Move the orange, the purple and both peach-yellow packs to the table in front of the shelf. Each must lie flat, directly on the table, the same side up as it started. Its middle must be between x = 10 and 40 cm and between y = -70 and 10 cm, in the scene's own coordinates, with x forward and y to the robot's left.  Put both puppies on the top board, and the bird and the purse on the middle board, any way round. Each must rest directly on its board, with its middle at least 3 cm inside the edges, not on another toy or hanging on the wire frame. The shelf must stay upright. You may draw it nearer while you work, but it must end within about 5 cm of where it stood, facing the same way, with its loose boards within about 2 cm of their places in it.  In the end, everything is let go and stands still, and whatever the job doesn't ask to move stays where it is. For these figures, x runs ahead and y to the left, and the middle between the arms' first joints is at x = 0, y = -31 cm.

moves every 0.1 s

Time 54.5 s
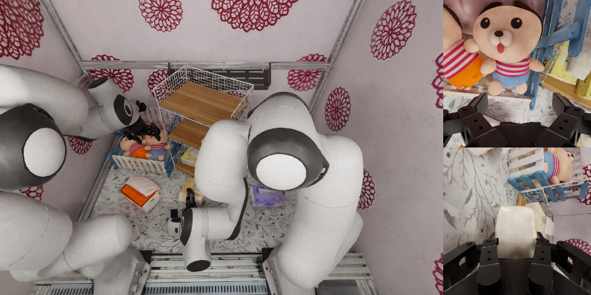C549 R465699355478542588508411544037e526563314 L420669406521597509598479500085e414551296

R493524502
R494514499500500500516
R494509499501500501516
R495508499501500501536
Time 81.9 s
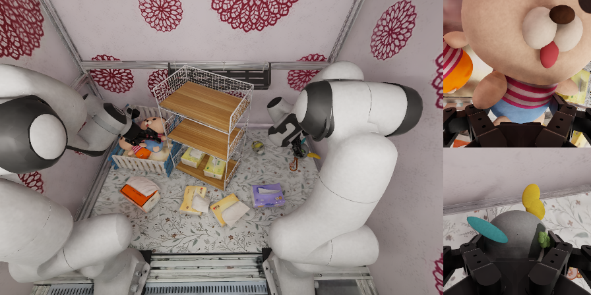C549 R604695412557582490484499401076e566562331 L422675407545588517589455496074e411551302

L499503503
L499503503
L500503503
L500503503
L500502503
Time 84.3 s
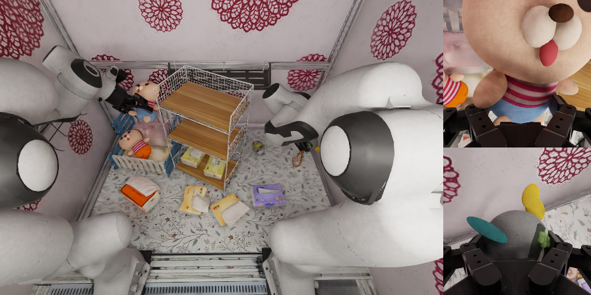C549 R596657394565576499474521406076e562550291 L422630415549584522587455478073e415550286

R475419435510508496490 L500404500503506498490
R468426432509504498490 L503405499502506498490
R461433431508501500490 L506405499502506499490
R451446428506495502490 L518408493499507501490
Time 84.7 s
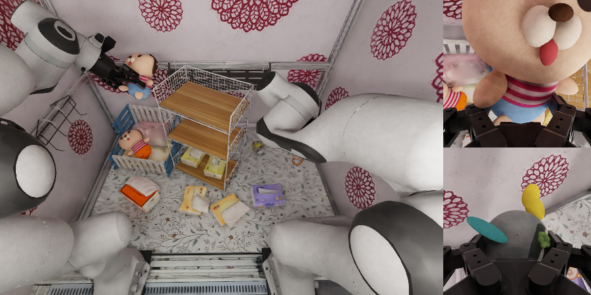C549 R587635379568574504470533410076e563554263 L423603416552582523584456469073e416550283

R444456427503489504490 L529411489497507503490
R437468427501483506490 L548425479493507506490
R433477429499479507490 L563438473490507509490
R429484433497475506490 L577461466486506512490e500500505
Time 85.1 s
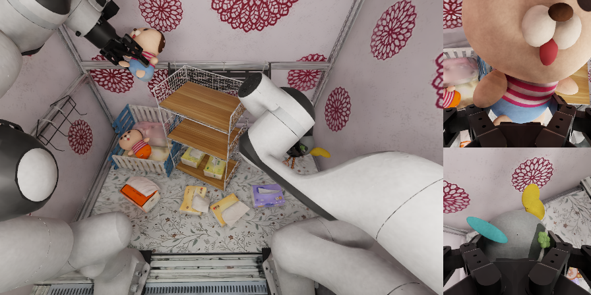C549 R567624362563576517482536408076e571566240 L436581411548586516584460464073e416550283

R427489437495472504490 L583477462484505514490e501500508
R424494443494468500490 L585492460483504514490
R422497448493465497490 L583502460482503515490
R419502456492463493490 L581507460482502515490
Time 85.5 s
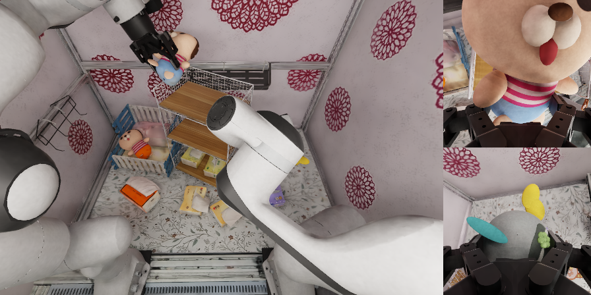C549 R543621348554576535511535407076e583575232 L462579399535594500587467464073e418551285

R417505461491461490490 L579507460482502515490
R414509471491461485490 L574511463483501514490
R408511480491460481490 L569515467484501513490
R404518492491462476490 L550529479488500510490
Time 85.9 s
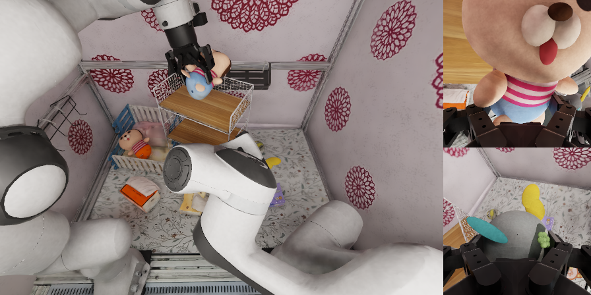C549 R523622340548570553546531417076e589574235 L483583389523596487590474465073e420551291

R402523501491463472490 L534541489492499507490
R404526516493464469490 L519544495495498504490
R406528527494465469490 L511543498497497502490
R413527543496469471490 L507537495499497502490
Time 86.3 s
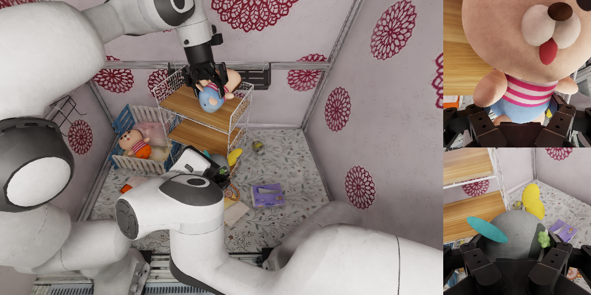C549 R497627342542557570579514441076e575562246 L492595388519596480590475465073e421551297

R419526554497471473490 L506531491500498502490
R428524566498475476490 L505521490
R434522572499477479490 L503515489
R440520577499479481490 L502514489500498502514
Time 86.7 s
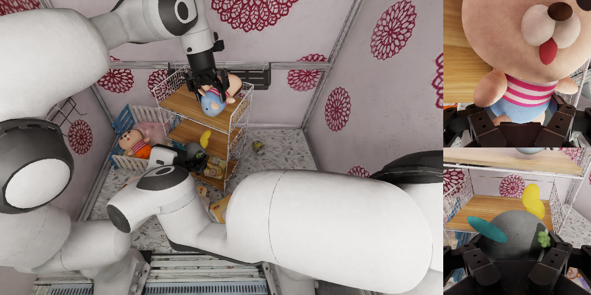C549 R477632360532544584594495466076e556554263 L493600388519596481591475466073e421551296

R443520579499479483490 L501513489499498502512
R454520583499483486490 L501511489499498502512
R464521586498486488490 L500508490499498502507
R480521586497492492490 L498496493
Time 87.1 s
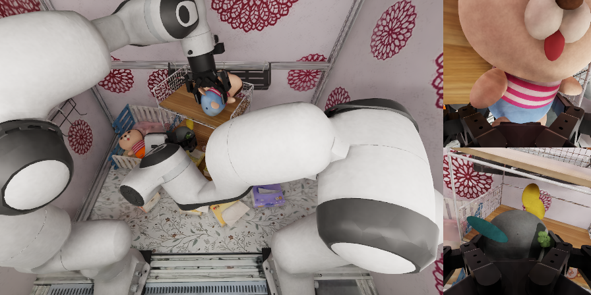C549 R465636384521535591597481485076e546551286 L493601388519596481591476466085e421551296

R493521586496496495490 L497486495
R500519576496499497490 L494467497
R502517566496500498490 L490450499
R499519544496500498490 L490445499
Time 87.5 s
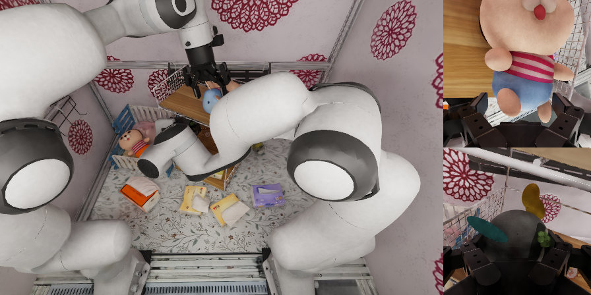C549 R466643409519536591597479489076e544554306 L492594388519597482591476465085e421551297

R495520527497500498490 L492446500498498502500
R493515514498500498490 L496464499497498502500
R493509507 L498480498497499502500
R495502506499501499514 L500493497496499502500
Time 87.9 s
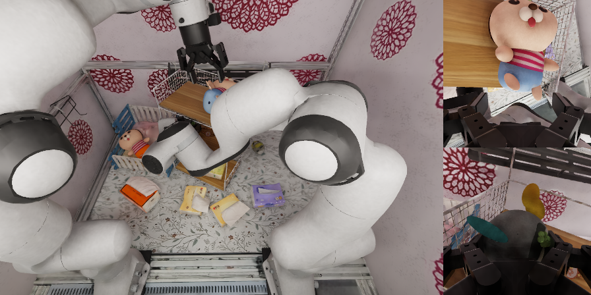C549 R466647412518538591597478490076e543556312 L491583389519597483591476465085e420552300

R496498505500501499509 L501498496496499502500
R497497505500501499509 L501499494497498502500
R497497505 L501498493497498502500
R497491503 L501498493498499502500
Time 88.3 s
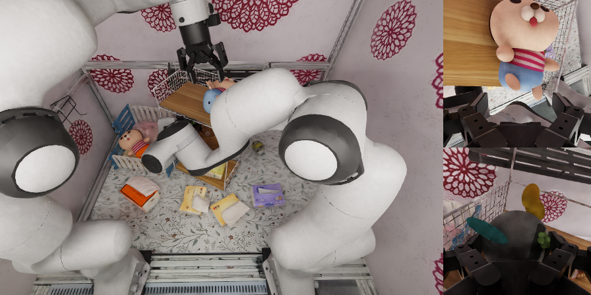C549 R465647413518538591597478490085e543556312 L491583389519596481591476467085e420552302

R497486501 L501498495
R497480496 L501499497
R497475491
R496476474499501497500
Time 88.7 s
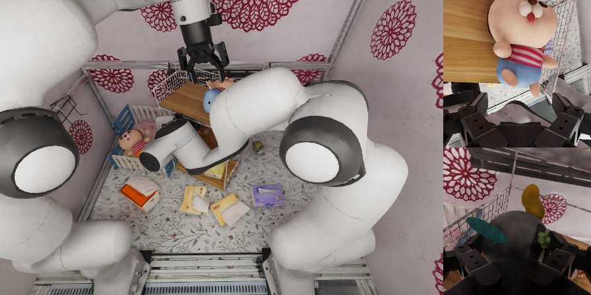C549 R464644412518538591597479490085e543555311 L491582388518596480591477467085e420552302

R493479459499501497500
R489485434499501497500
R489491414500501496500
R498494431501502496500
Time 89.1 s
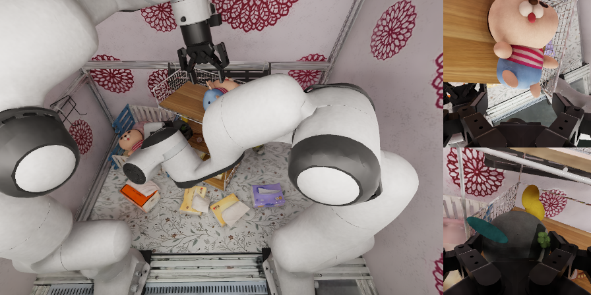C549 R457641396516540590598480492085e543553303 L491583388518596480591476467085e420552302

R506494455502502496500
R513494483502503497500
R516496498501504498500
R515498502500504498500
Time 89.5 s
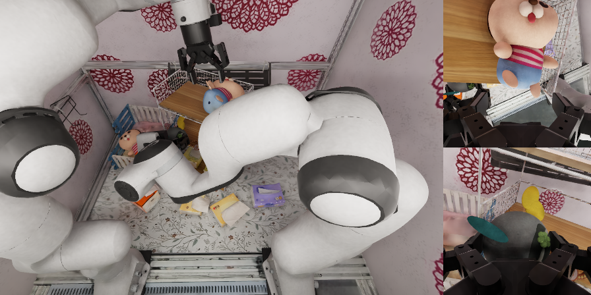C549 R456640388516538591597478492085e543552298 L491582388518596480591476467085e420552302

R514498501500504498500
R511497499500503498500
R507497498
R503497497
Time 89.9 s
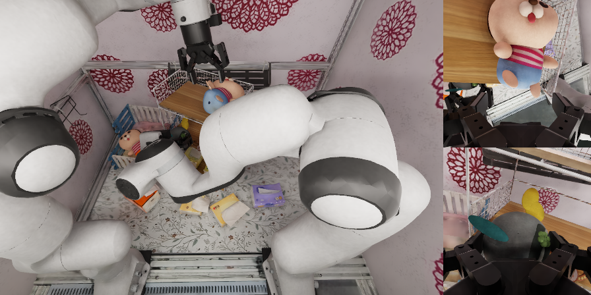C549 R459640388519539590597478489085e543552297 L491582388518596480591476467085e420552302

R501497498
R499499499
R498500499
R498501499
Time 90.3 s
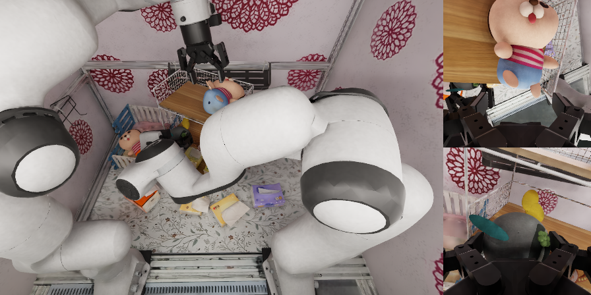C549 R460639388520538590597477489085e543552296 L491582388518596480591476467085e420552302

R498501499
R498501499
R498501500
R498501500
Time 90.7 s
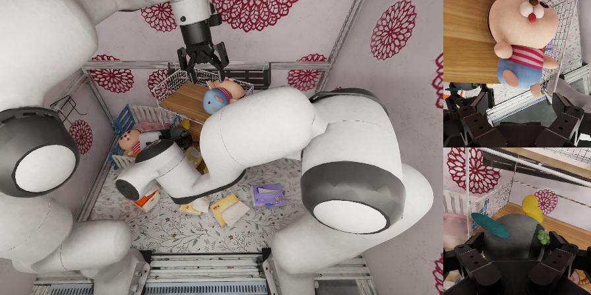C549 R460639388519538590597476489085e543552296 L491582388518596480591476467085e420552302

hold
hold
hold
hold
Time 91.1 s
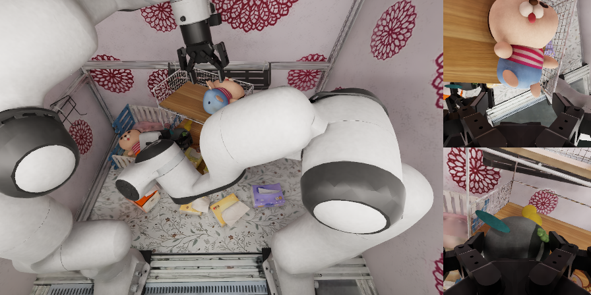C549 R460639388519538590597476489085e543552296 L491582388518596480591476467085e420552302

hold
hold
hold
hold
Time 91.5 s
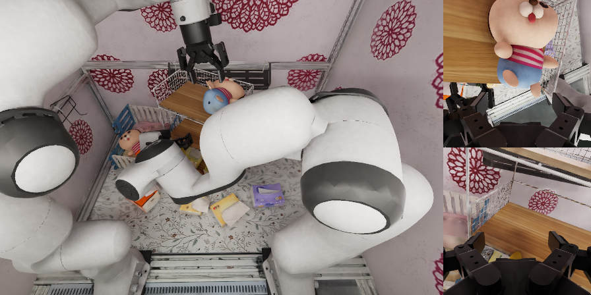C549 R460639388519538590597476489085e543552296 L491582388518596480591476467085e420552302

hold
hold
hold
hold
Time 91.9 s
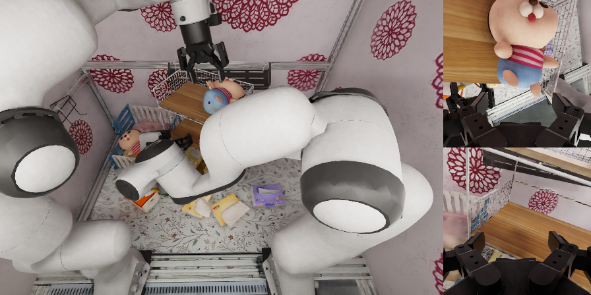C549 R460639388519538590597476489085e543552296 L491582388518596480591476467085e420552302

hold
hold
hold
hold
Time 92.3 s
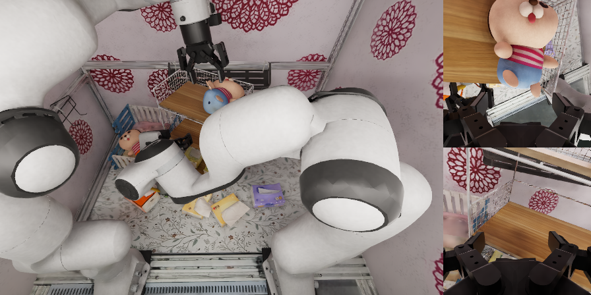C549 R459639388519538590597476489085e543552296 L491582388518596480591476467085e420552302

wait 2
R497512493496494500500 L482501492500494507500
R493524487491488501500 L463502485499488515500
R488541477485479501500 L438503474499481525500
R490552471481474501500 L421503466499475531500
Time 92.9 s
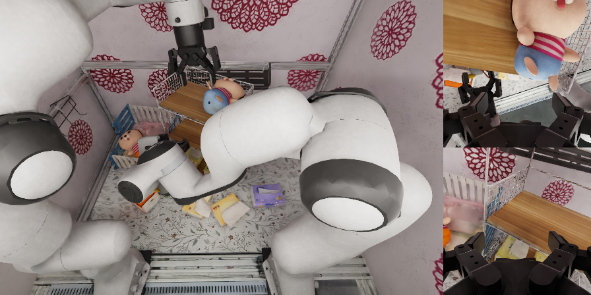C549 R454647383508548587597478504085e543552296 L481583384506598480596489476085e420552298

R494555469480471500500 L411507467500476532500
R496555468480469500500 L406511471501478530500
R496556468479468500500 L405521484502486524500
R496557467478468500500 L406530494502493519500
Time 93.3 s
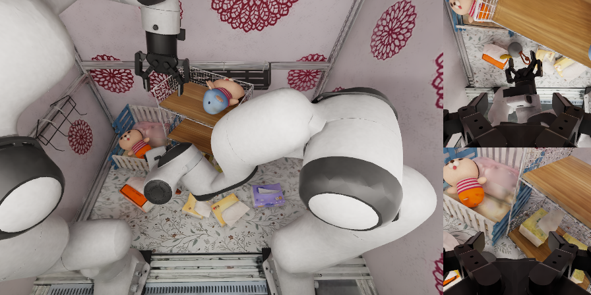C549 R449662375485563576593482533085e545552296 L458585378485597480599514492085e420551287

R495559466477469500500 L410541506502502512500
R492562465476469500500 L414549516503509507500
R492557468478473500500 L422557524503514503500
R492551473480477500500 L428562528503518500500
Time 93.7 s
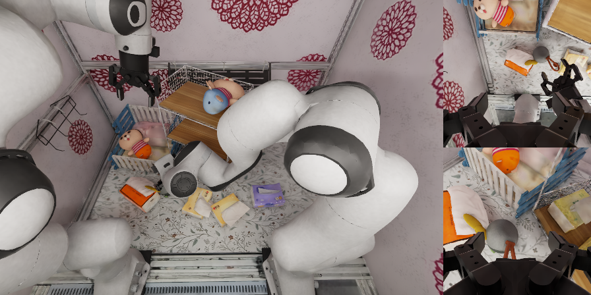C549 R447678365466576555579491561085e544554307 L433597383476595482597522488085e419551279

R493533483485485501500 L437567530504518498500
R495519490490490501500 L443569532504517497500
R497508495494494501500 L450573534505513498500
R500502496496495501500 L455575535505509498500
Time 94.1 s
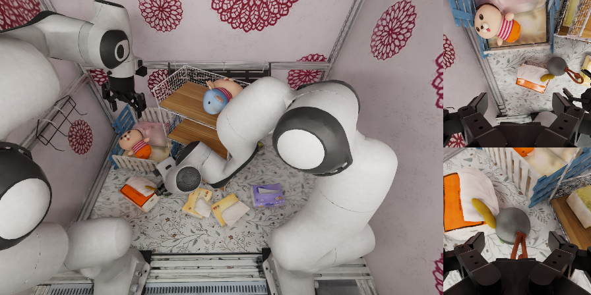C549 R444686361461581543572498569085e543558318 L413620394479597490594518472085e417551280

R502500496497496501500 L462578538505501499500
R503500496497496500500 L467581540505495499500
R504501498497497500500 L473584542505481501500
R504501499 L477585544505469503500
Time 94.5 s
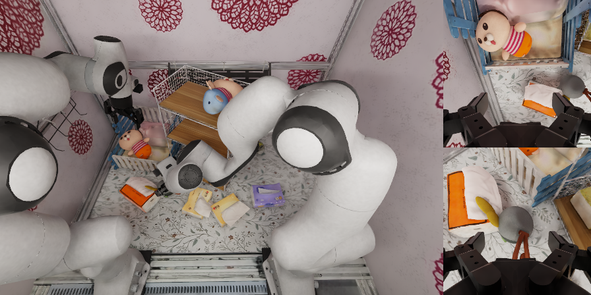C549 R444686361459582540570500572085e543558318 L403644403481598494596517480085e414551290

R503501500 L483584545505454506500
R502501499 L488583547505445507500
R501501498 L493572544505447506500
R500501498 L495560542505452505500
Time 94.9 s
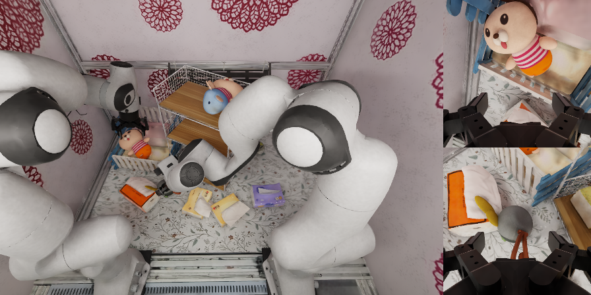C549 R445686361459582539569500572085e544558318 L399667411480597489593523528085e410553308

L497537534503468504500
L497518527502481503500
L498504521502490502500
L498498516502494501500
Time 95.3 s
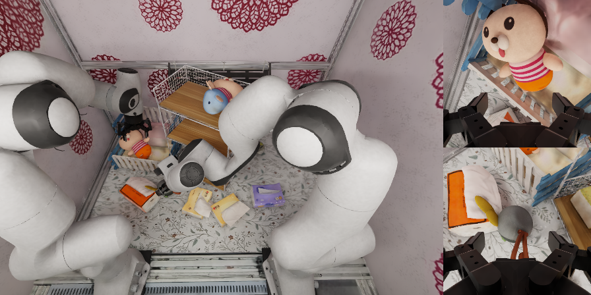C549 R445686361459582539569500572085e544558318 L399674416481597486586524546085e407556318

L498497512502496501500
L498498510501497501500
L498500508
L500502506
